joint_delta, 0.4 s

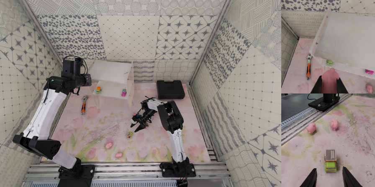R joints 25 126 84 -70 -59 -114, 247 -33 69, -53 70 -48, 81 59 -3, 45. L joints -15 93 113 -59 -15 -10, 425 244 379, 78 4 -62, 5 -100 0, 23. Camera -119 -69 903, 63 -1 -77, -1 -100 1

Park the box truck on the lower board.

R500501500499498500501 L504512508502497497496
